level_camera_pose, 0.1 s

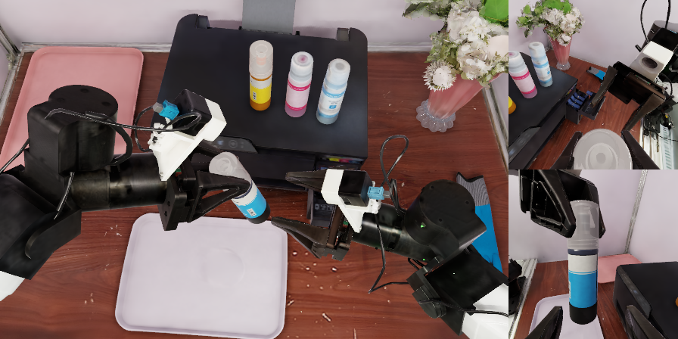R 46 535 231, -95 1 31, 31 -5 95, 57. L -26 474 238, 89 38 26, 33 -15 -93, 36. Camera 830, 0 89 46, 100 0 0
R511634308405501531531495595057 L493618310589538526533485407036

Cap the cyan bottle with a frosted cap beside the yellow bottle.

R514640307407517534535506593052 L493620314587540528536486408020
